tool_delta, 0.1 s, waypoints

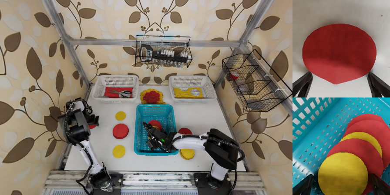R 60 876 341, -24 85 48, 79 -11 60, 93. L -397 887 437, 1 100 -5, 99 0 15, 92. Camera 900, 0 79 62, 100 0 0

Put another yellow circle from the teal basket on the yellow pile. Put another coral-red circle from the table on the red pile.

R500500500500499501489 L500500500499500499490
